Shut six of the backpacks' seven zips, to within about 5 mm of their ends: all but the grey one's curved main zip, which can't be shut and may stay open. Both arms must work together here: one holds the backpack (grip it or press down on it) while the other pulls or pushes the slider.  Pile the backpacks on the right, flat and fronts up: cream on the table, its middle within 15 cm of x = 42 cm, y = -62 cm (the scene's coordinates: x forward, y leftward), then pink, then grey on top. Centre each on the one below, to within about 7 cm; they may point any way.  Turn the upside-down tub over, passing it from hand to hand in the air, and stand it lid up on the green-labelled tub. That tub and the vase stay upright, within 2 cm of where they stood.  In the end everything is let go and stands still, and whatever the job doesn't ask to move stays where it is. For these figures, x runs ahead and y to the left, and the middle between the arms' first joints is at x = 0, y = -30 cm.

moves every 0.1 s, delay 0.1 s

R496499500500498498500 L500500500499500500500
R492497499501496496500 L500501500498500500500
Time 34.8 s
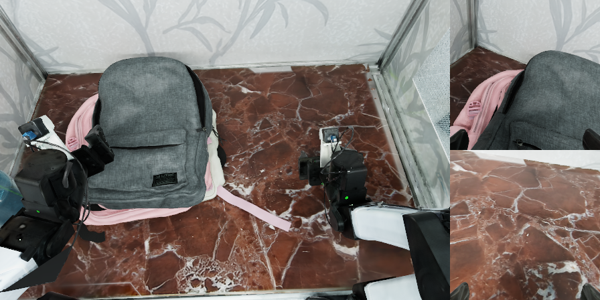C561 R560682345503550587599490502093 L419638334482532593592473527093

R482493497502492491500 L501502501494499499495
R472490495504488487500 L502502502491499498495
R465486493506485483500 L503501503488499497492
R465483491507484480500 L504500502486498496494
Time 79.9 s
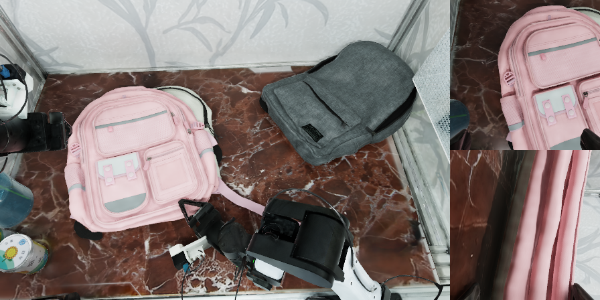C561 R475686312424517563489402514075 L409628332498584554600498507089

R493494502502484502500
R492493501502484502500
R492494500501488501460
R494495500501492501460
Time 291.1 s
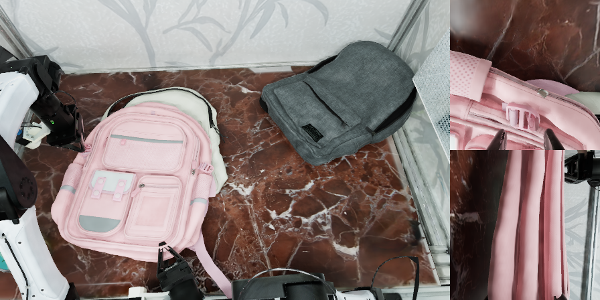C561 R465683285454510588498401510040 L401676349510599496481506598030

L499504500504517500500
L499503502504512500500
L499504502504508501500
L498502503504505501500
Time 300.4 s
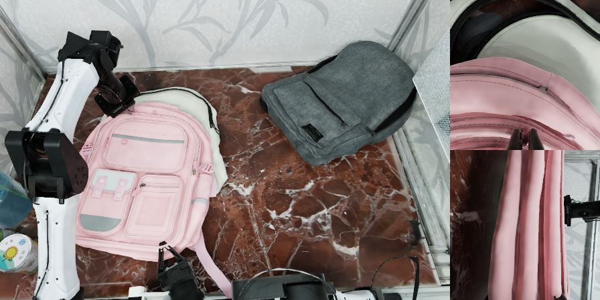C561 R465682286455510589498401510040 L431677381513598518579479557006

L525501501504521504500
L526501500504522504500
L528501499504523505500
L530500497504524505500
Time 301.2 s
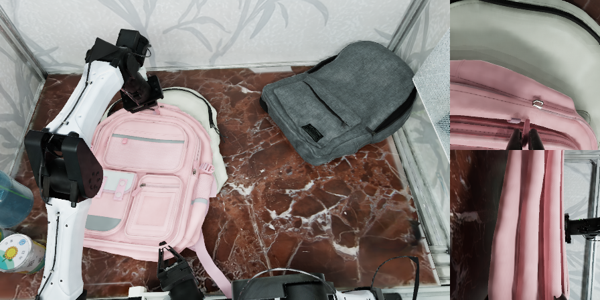C561 R465682286455510589498401510040 L449676383517596523595479521006

L516502493501516505500
L513502493501514505500
L511502493500513505500
L509502493500512505500
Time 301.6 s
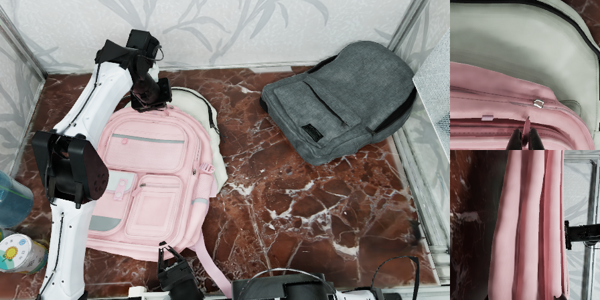C561 R465682286455510589498401510040 L454676382518596522597479510006

L506503494500510505500
L505503494500509505500
L505503494500509505500
L506503494500510505500
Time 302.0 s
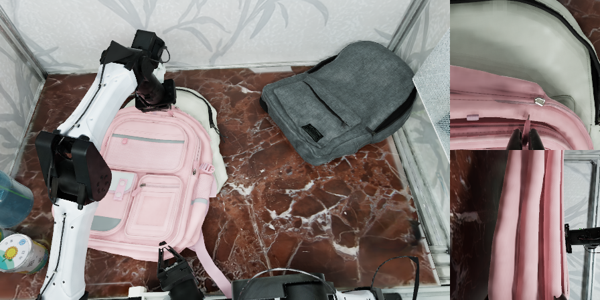C561 R465682286455510589499401510040 L457675381519596522598480504006

L504503494500508505500
L501503495500507504500
L499503496499505504500
L498503496499504504500
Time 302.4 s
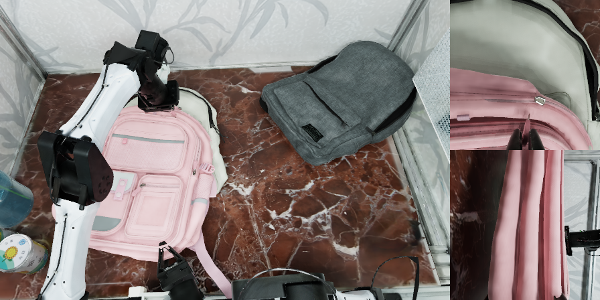C561 R465682286455510589499401510040 L459675381519596522598481500006

L498503497499504504500
L497503497499504504500
L497503497499503504500
L495504498499502504500
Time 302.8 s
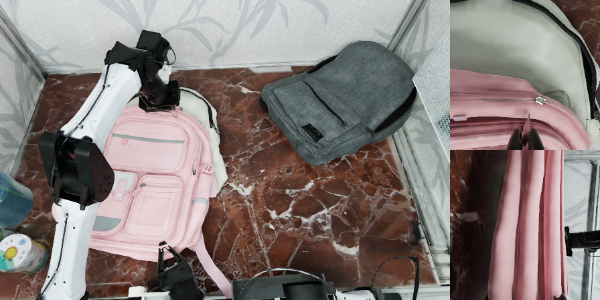C561 R465682286455510589498401510040 L460675381519596521598481497006

L494504498499501503500
L494504499499501503500
L493503499499500503500
L494503499
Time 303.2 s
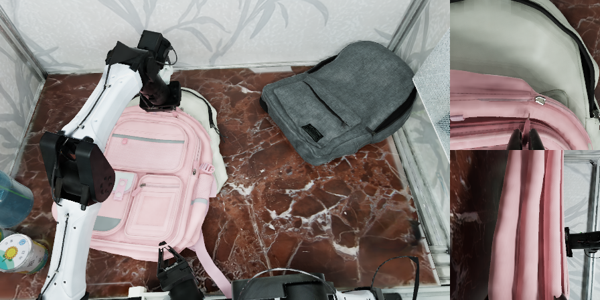C561 R465682286455510589498401510040 L460675381519596521598481496006

L494503500
L494503499
L501503496500504503500
L508502493500508503500
L517502488500514504500
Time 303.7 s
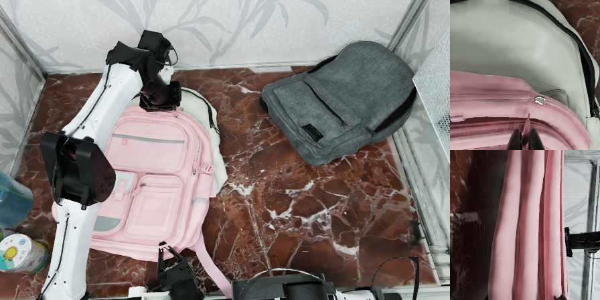C561 R465682286455510589498401510040 L460675381518596521598483493006

L526500483500518504500
L532500478499522504500
L536499473498524503500
L537499469497525503500
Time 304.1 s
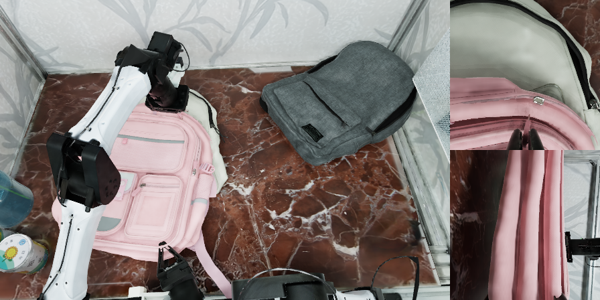C561 R465682286454510589498401510040 L467675378515597521596491475006

L536499466496525502500
L535499463495526502500
L534499460494526502500
L532499457492526502500
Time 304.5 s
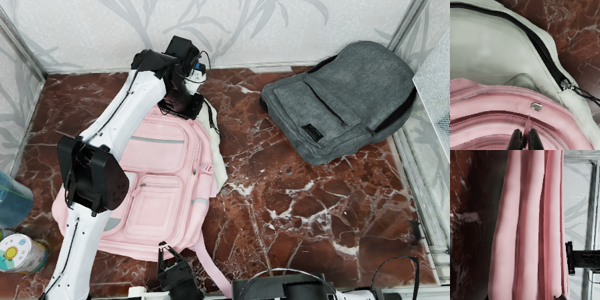C561 R465682286454510588498401510040 L476674372514597519588497453005

L530499455491526502500
L528499452490526503500
L526499449489526503500
L523499447487525504500
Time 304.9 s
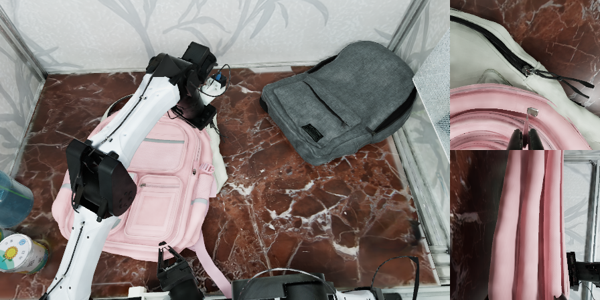C561 R465682286454510588498401510040 L484673364511598514573501432005

L520499445486525504500
L515498444485525504500
L512498444484524505500
L508498442486525504500
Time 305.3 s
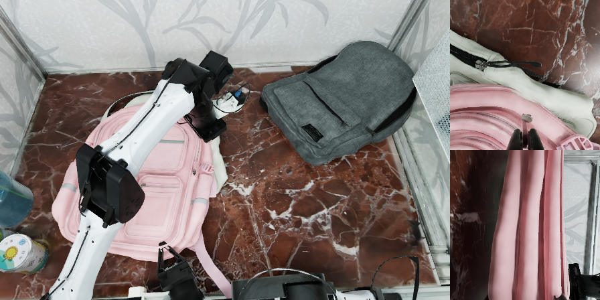C561 R465682286454510588498401510040 L489673354507600506554501416005

L505498441488525502500
L501498442490524500500
L498499447490521500500
L496499457491516499500
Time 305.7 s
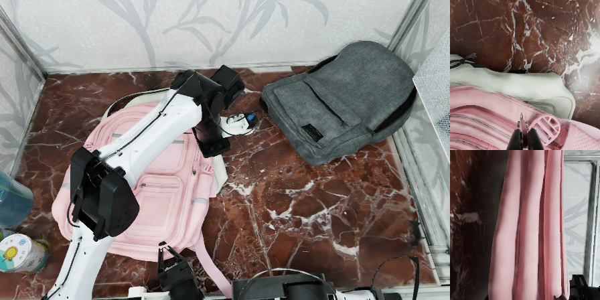C561 R465682286454510588498401510040 L492672342504600503531501405005

L495499462491512499500
L494499465491510499500
L494499468491509499500
L494499470491507500500
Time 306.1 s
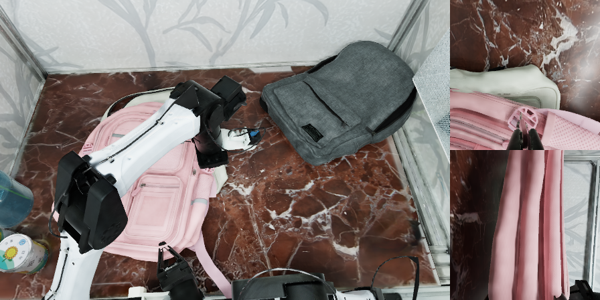C561 R465682286454510588498401510040 L492672336504600502518501402005

L493499472491506500500
L493499472492506500500
L493500474492504499500
L493500475492503499500
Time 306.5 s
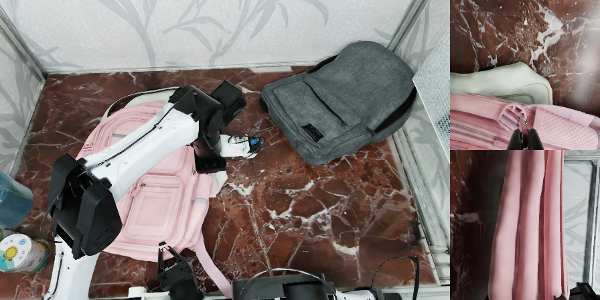C561 R465682285454510588498401510040 L492672332504600501511501401005

L493499476492503500500
L494500479492501500500
L494499481492500500500
L494500481492499500500
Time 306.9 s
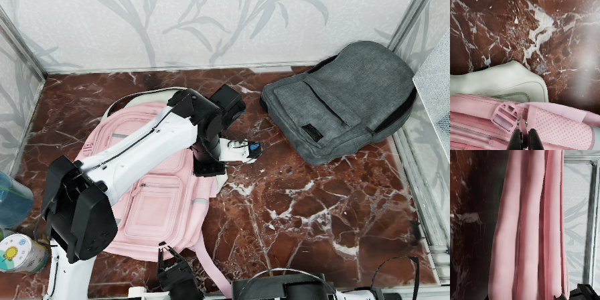C561 R465683285454510588498401510040 L492672331504600501508501400005

L494500482492499500500
L494500482492499500500
L494499482492499500500
L494500482492499500500
L494499482492499500500
L495500482492499500500
L494500482492499500500
L494500482492499500500
L494500482492499500500
L495499482492499500500
L495499482492499500500
L494500482492499500500
L497501489494499500500
L500502497496499500500
L500502497496499500514
L500502496496499500509
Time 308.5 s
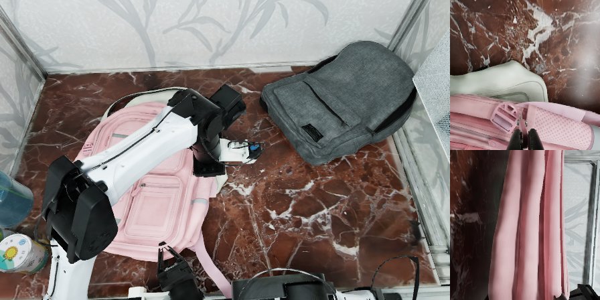C561 R465683285454510588498401510040 L492673331503600500507500400009

L500500497497499499500
L500491498499498497500
L500491499499498497500
L500491499499498497500
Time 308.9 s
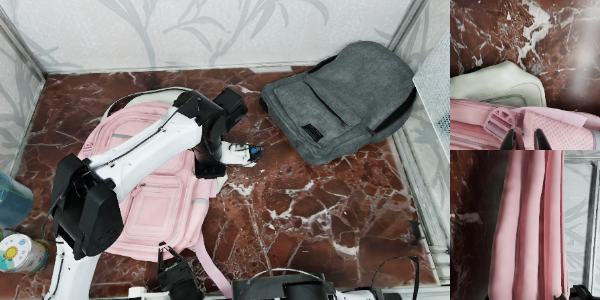C561 R465683285454510588498401510040 L491675330501600498507498400015

L500491499499498497500
L499491502499499497500
L498492505498499497500
L494493512497499497500
L491494520497499498500
L489480523499497498500
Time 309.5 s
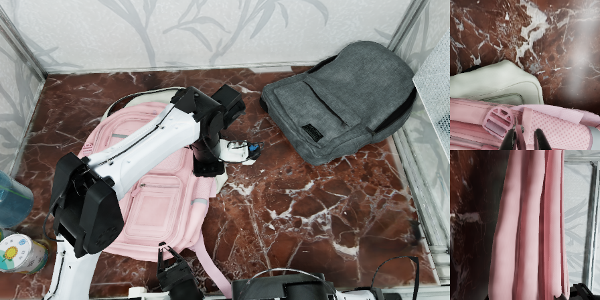C561 R465683285454510588498401510040 L490674331503600493508493401014

L490465522501495499500
L492465514502488499500
L493475507501482500500
L490491501499476502500
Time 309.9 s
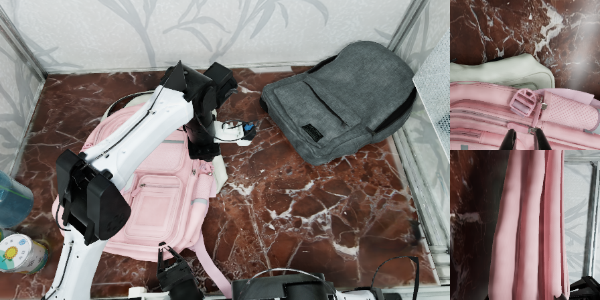C561 R465683285454510588498401510040 L489666336506600493516492402014

L490495504500473501500
L492495508501471500500
L492493509502470500500
L494489511504470499500
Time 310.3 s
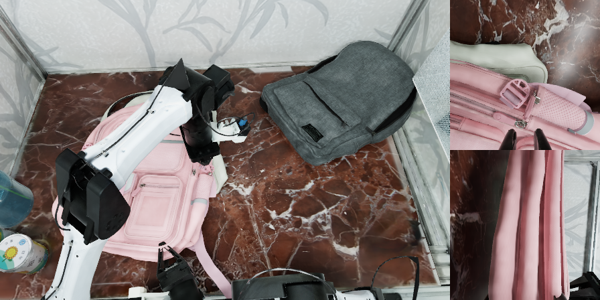C561 R465683285454510588498401510040 L486667336504599489539488409014

L494488510505470499500
L494488510505470499500
L495485512507469498500
L495481514508469498500
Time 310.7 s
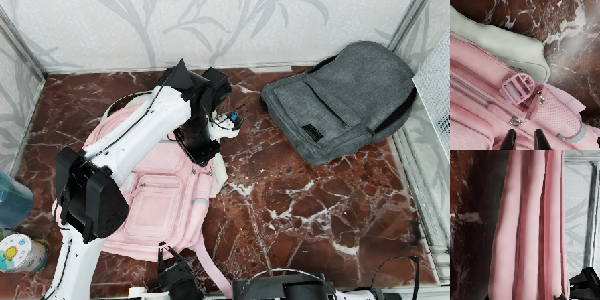C561 R465683285454510588498401510040 L484670335503599486563487423014

L495480515508469497500
L495481515508469498504
L495482515508469498500
L495483514508469498500
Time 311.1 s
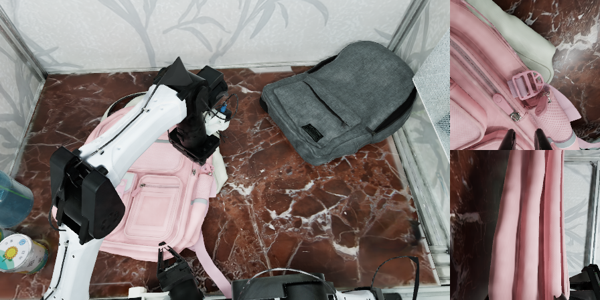C561 R465683285454510588498401510040 L482669336505599487581489443018

L495483514508470498500
L494482514508470498500
L494481515508469498500
L494482514508469499500
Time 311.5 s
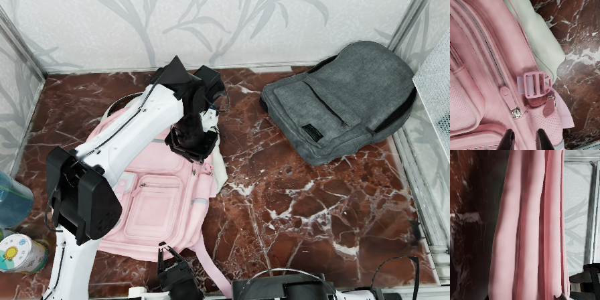C561 R465683285454510588498401510040 L480669336506599488594490467018

L494482514508469499500
L494483513508474499500
L494483513509478499500
L495483514509484499500
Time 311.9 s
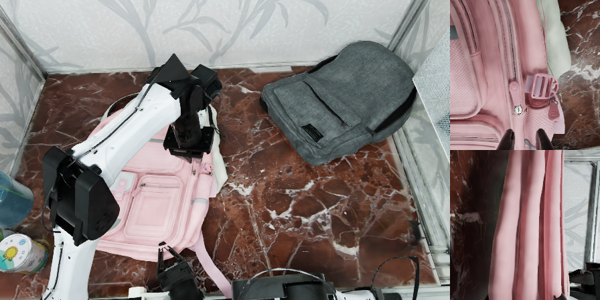C561 R465683285454510588498401510040 L479668336506599488599492490018

L496483514510490498500
L497483514510494498500
L497483514510496498500
L497483514509496498500
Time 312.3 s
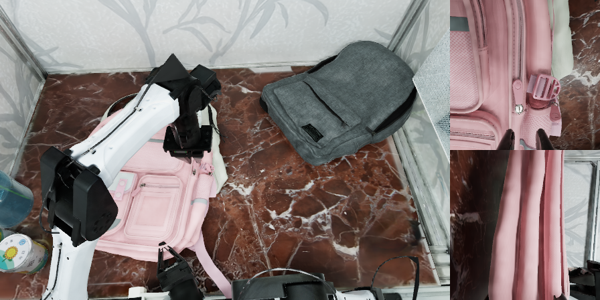C561 R465683285454510588498401510040 L478668336507599489600493497018

L497483513509497498500
L497485512509498498500
L498489510507499499500
L498496506504499501500
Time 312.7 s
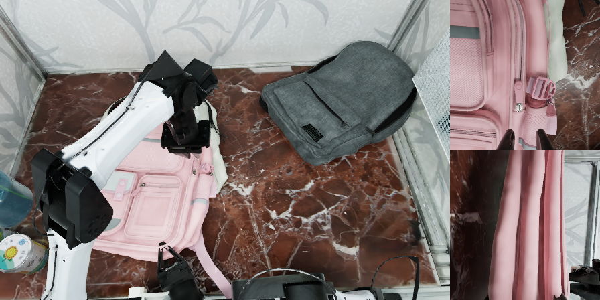C561 R465683285454510588498401510040 L478663339510599497599490498018

L499503502
L499505501
L500505500
L501505500
